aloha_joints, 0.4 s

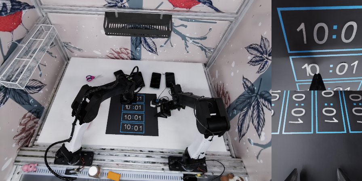R joints 10 104 53 -29 -39 -76, 297 -145 26, 1 66 -76, 100 -1 0, 63. L joints -38 125 98 -59 1 -39, 332 32 35, 3 -2 -100, 0 -100 2, 0. Camera -113 -13 872, 55 1 -83, 5 -100 2
[-0.672, 2.183, 1.711, -1.037, 0.009, -0.686, 0.00, 0.166, 1.818, 0.932, -0.510, -0.686, -1.333, 0.67]

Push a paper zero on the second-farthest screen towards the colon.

[-0.669, 2.209, 1.689, -1.027, 0.010, -0.692, 0.00, 0.162, 1.871, 0.894, -0.463, -0.624, -1.355, 0.68]
